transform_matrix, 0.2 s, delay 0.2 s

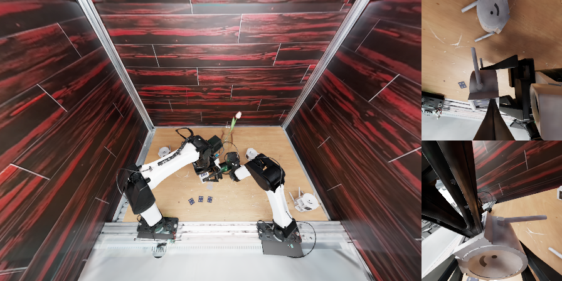R 237 82 111, -45 89 -1, 81 40 -43, 72. L 241 76 166, 7 -3 -100, 41 -91 6, 0. Camera -58 26 795, 63 4 -78, 5 -100 -1
right matrix: 0.380 0.808 -0.450 0.237 0.199 0.404 0.893 0.082 0.903 -0.429 -0.008 0.111; gripper: 0.072
left matrix: 0.910 0.409 0.069 0.241 0.411 -0.911 -0.030 0.076 0.051 0.056 -0.997 0.166; gripper: 0.000

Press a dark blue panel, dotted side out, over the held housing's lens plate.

right matrix: 0.366 0.821 -0.439 0.239 0.187 0.398 0.898 0.079 0.912 -0.411 -0.008 0.113; gripper: 0.031
left matrix: 0.908 0.419 -0.001 0.227 0.417 -0.901 0.119 0.108 0.049 -0.109 -0.993 0.154
